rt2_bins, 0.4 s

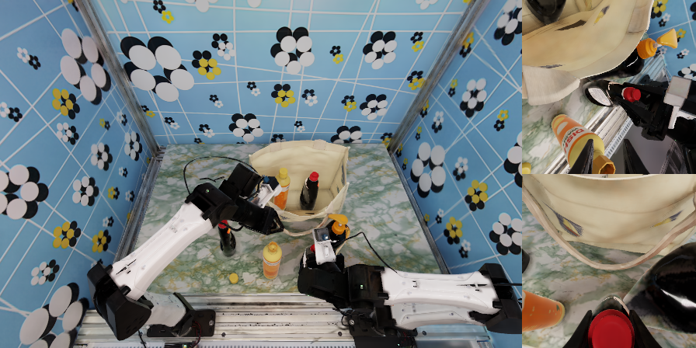R 164 -96 173, 79 15 -59, 19 -98 1, 32. L 198 20 268, 2 -69 -72, -50 -63 59, 27. Camera -112 63 898, 62 0 -79, 0 -100 0

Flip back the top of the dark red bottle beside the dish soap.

0 119 142 147 123 132 175 255 118 121 146 113 166 104 243
